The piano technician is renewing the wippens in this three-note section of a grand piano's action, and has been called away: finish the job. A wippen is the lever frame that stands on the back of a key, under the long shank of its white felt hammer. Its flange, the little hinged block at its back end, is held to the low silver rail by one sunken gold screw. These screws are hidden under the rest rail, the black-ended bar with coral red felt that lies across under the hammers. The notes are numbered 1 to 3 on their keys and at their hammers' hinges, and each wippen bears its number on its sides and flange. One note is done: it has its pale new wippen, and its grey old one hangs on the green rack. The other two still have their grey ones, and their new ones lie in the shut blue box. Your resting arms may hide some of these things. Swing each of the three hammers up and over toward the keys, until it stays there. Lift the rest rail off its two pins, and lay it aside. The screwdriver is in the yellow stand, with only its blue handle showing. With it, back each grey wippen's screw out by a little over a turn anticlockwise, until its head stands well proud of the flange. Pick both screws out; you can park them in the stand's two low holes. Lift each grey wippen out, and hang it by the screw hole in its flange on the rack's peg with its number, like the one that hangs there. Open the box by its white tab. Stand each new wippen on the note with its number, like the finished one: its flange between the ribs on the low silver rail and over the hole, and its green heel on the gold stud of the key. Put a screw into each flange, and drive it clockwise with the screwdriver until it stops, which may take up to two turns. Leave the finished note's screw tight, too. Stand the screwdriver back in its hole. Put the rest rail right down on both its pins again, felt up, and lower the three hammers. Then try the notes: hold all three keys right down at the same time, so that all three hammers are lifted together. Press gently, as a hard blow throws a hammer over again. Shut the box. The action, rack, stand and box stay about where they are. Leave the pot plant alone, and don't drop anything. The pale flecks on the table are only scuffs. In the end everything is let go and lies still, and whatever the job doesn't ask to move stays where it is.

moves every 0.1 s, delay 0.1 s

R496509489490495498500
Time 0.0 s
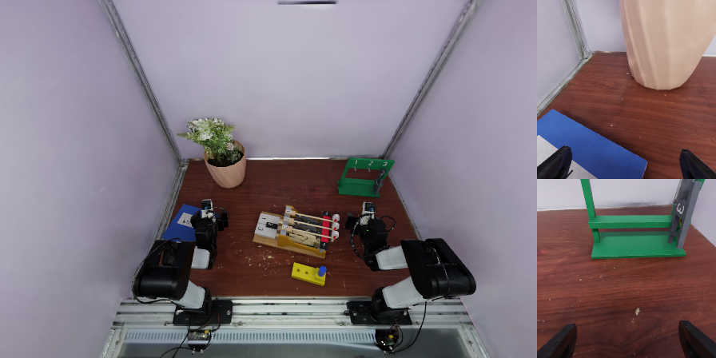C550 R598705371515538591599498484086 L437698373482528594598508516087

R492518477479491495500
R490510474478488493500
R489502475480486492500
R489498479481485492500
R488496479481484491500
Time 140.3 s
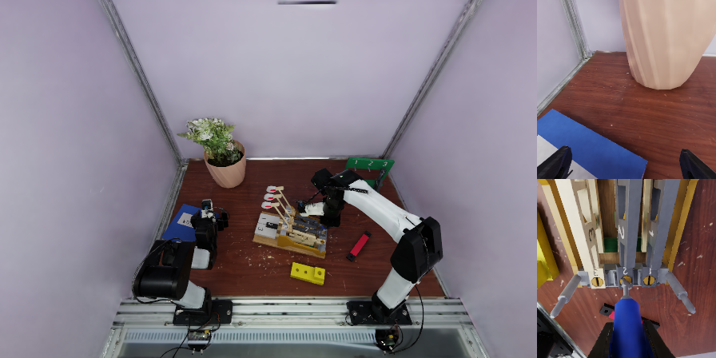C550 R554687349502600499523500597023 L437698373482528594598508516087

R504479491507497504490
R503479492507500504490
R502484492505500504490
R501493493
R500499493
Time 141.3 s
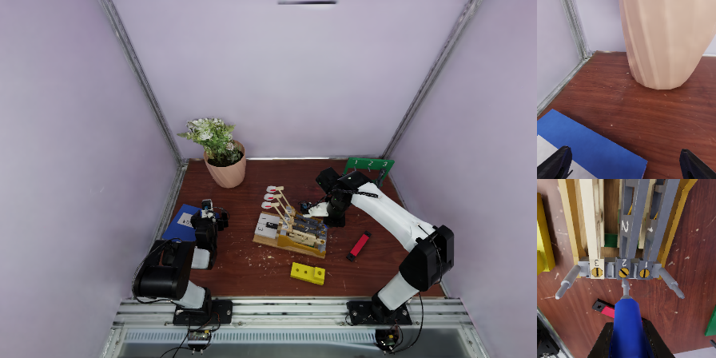C550 R556682348499600507517494598023 L437698373482528594598508516087

R499498497
R499500498
hold
hold
hold
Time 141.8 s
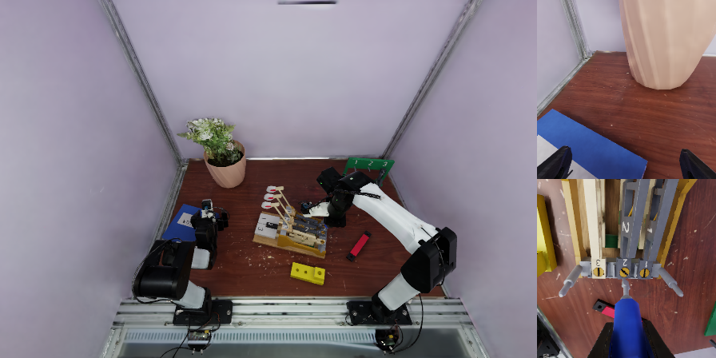C550 R555681347498600507517493598023 L437698373482528594598508516087

hold
R502502500497496497490
R503504501495493495490
R500504502496493496490
R497505505498494498490
R496504504500496499490
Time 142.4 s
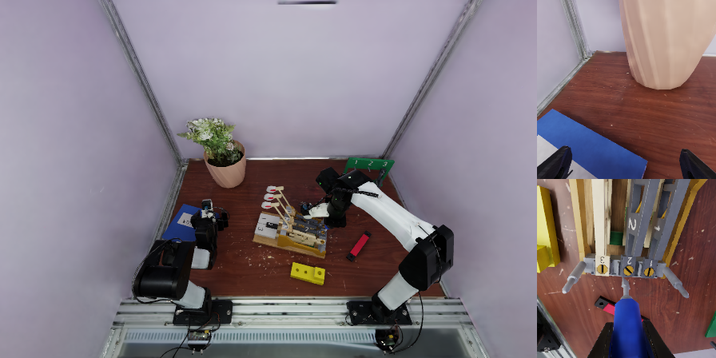C550 R556682347500600504514496599023 L437698373482528594598508516087

R496504504500497499490
R496505503500497499490
R496505503500497499490
R496505503500497499490
R496505503500497499490
R497505503
R497505503
R499504503
R500503502
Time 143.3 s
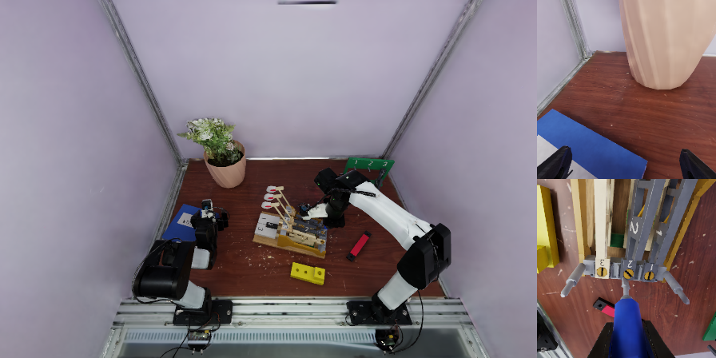C550 R555683347500600503511497599023 L437698373482528594598508516087

hold
hold
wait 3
R501502501
R501503503499501499490
R500505504498502499490
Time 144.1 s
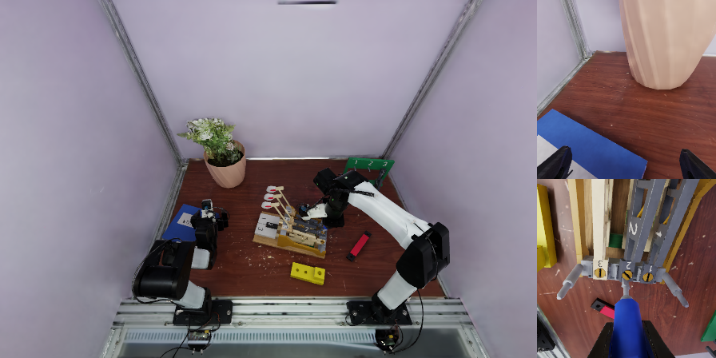C550 R555683347501600503510497599023 L437698373482528594598508516087

R500506506498502499490
R500504506
R500502505499502500490
R500503506
R499505506498502499490
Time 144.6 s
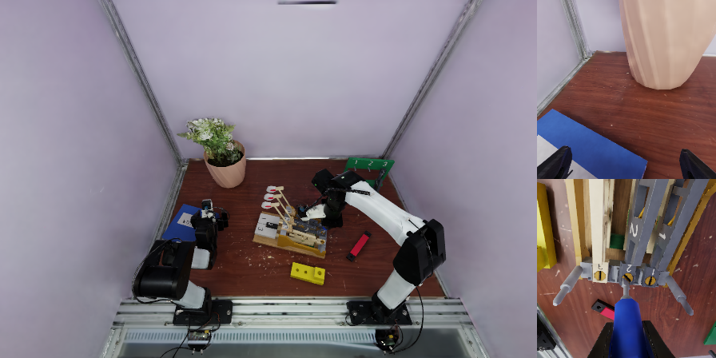C550 R554686348502600501510499599023 L437698373482528594598508516087

R500505505
R500505504
R501503502
R501501502
R501501502
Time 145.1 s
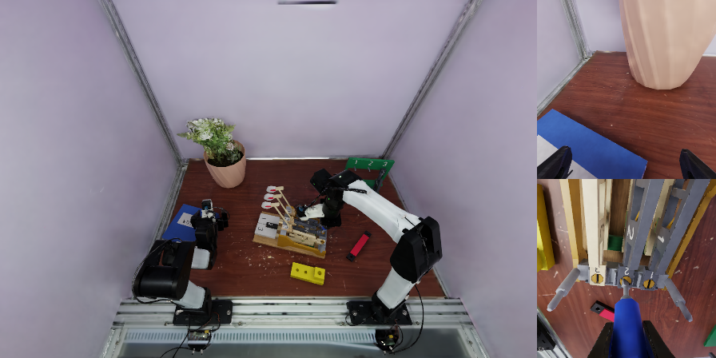C550 R554687349503600500510500599023 L437698373482528594598508516087

hold
hold
hold
hold
hold
hold
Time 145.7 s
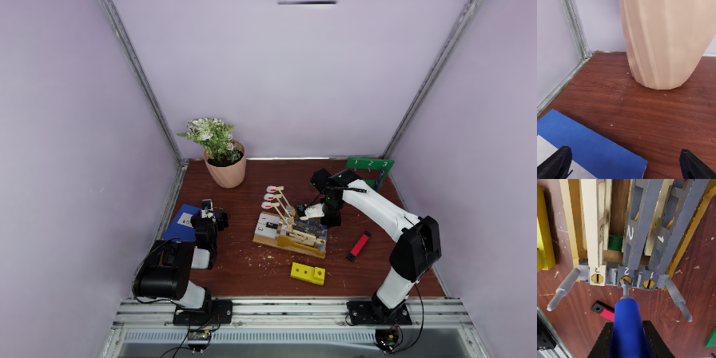C550 R554687349503600499511501599023 L437698373482528594598508516087

hold
R500500500502484500490
R500500499503468501490
R501500497502454502490
R502499495502445502490
R502499495501441501490
R502500496501439501490
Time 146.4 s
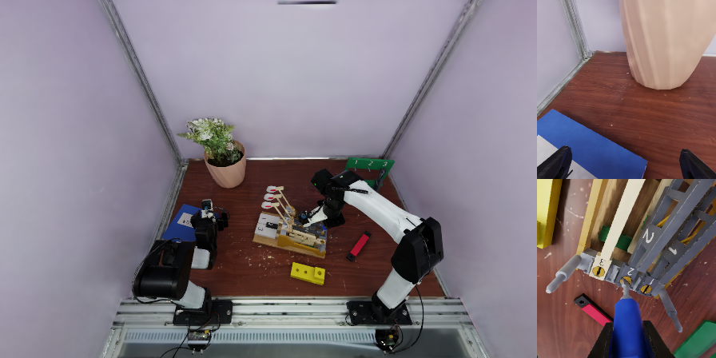C550 R554687349502600500474500597023 L437698373482528594598508516087

R502500497501454500490
R502500497501470500490
R503490495505487502490
R505480493508498504490
R505481493508501504490
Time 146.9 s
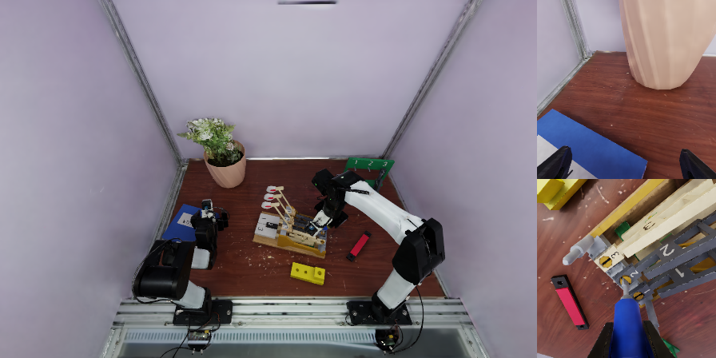C550 R554686348500600501438499579023 L437698373482528594598508516087

R504482494506500503490
R503487495503522502490
R503491495500544501490
R502491495499562501490
R501491495499572502490
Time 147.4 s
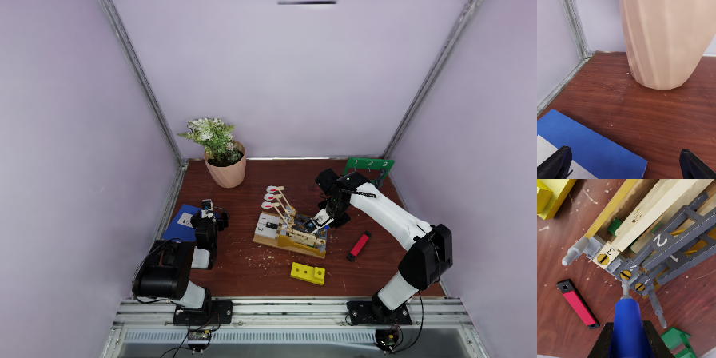C550 R555684348499600506458495591023 L437698373482528594598508516087

R501491496498577502490
R502492497498580502490
R501492498498580503490
R501492498499580503490
R499493497499580503490
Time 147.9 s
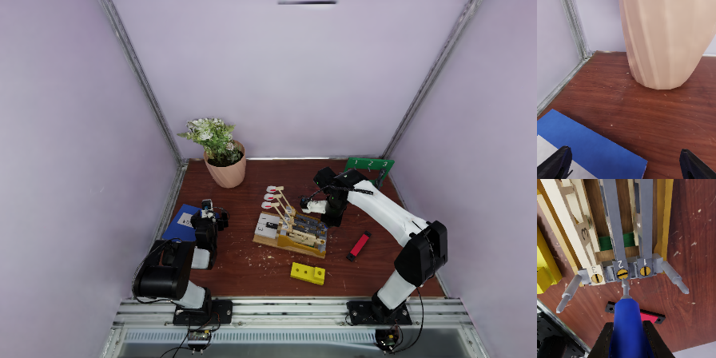C550 R556684348502600502546497588023 L437698373482528594598508516087

R497493497500581503490
R496494496500582503490
R495494495501582503490
R495494496501581503490
R494495496500581503490
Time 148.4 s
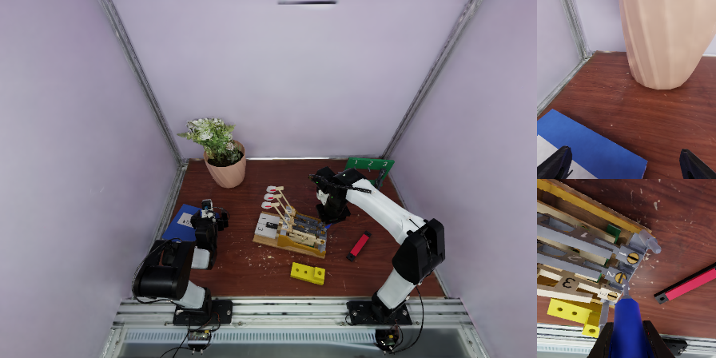C550 R555684348502600500599498511023 L437698373482528594598508516087

R495496496500581503490
R495496495500581503490
R496494496501559502490
R497494496501537502490
R498494496501518501490
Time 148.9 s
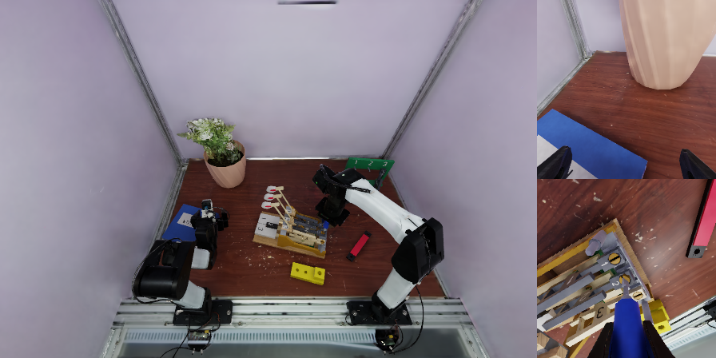C550 R554685348500600499571499430023 L437698373482528594598508516087

R498494496501508501490
R498494496501503501490
R498494496
R498494496
R499494496
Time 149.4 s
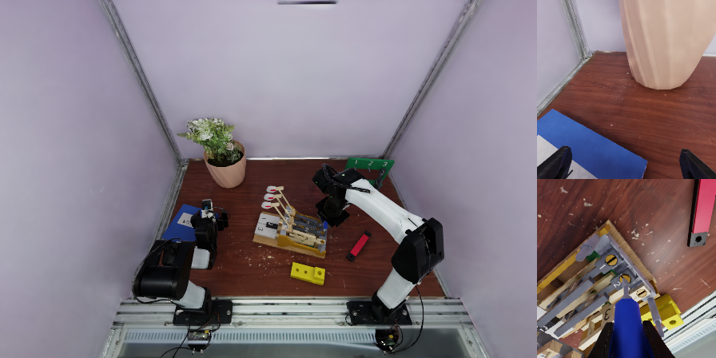C550 R554685348500600499562499421023 L437698373482528594598508516087

R500495497
R501495497
R501495498
R501497498
hold
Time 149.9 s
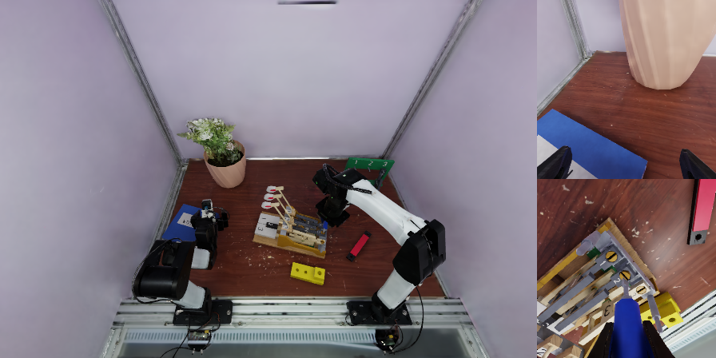C550 R554683347499600500562501422023 L437698373482528594598508516087

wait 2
R500502502499503499490
R500504503499505499490
R500505505499508499490
R500507506498510499490
R500508507498508499490
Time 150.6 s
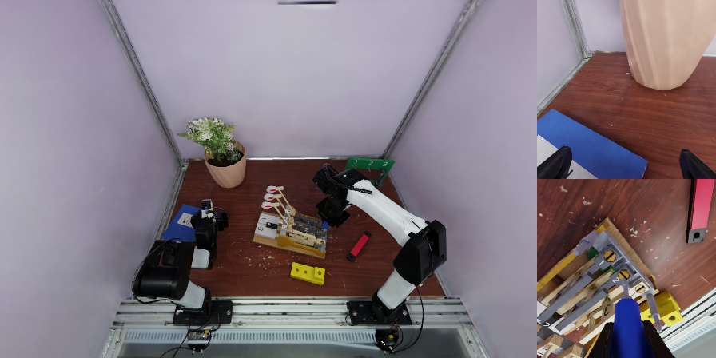C550 R554683347499600500560500420023 L437698373482528594598508516087

R499510507497506498490
R499511507497504498490
R499512507497503498490
R500510506497503498490
R500508506498503499490
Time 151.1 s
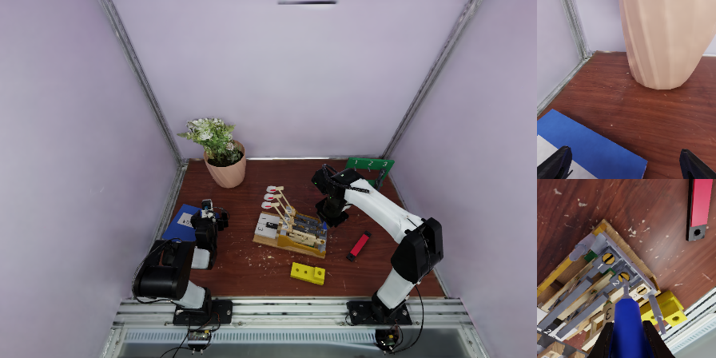C550 R554685347500600498557498418023 L437698373482528594598508516087

R500507506498503499490
R500506506499503499490
R500506506499503499490
R500506506499503499490
R500505505
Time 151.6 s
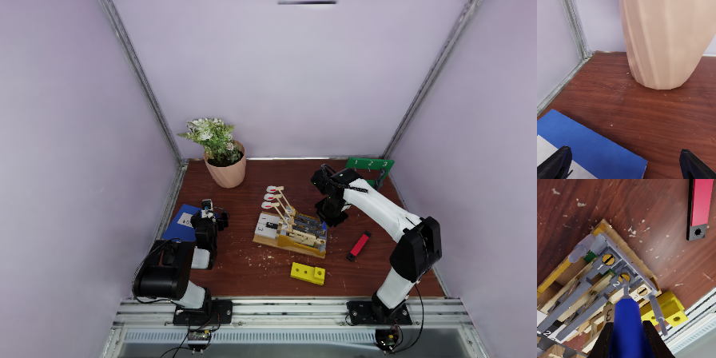C550 R553686348501600497556497417023 L437698373482528594598508516087

R500503503
R500501502
R500501502
R500501502
R500501502
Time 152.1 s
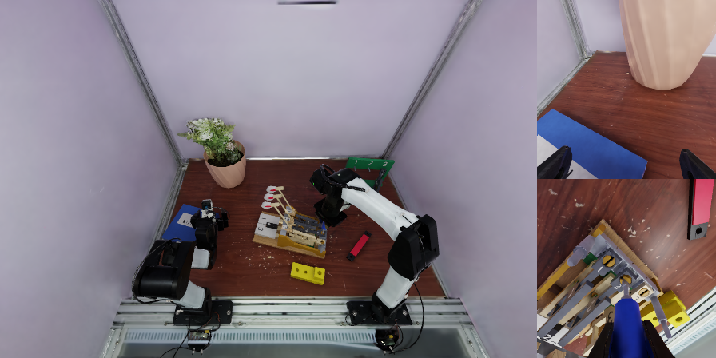C550 R553687348501600496555496417023 L437698373482528594598508516087

R500501502
R500501502
R500501502
R500501502
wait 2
R500500501500479500490
R500500499500459500490
R500500498499442500490
R500499497499432500490
R501499497499426500490
R501499498499425500490
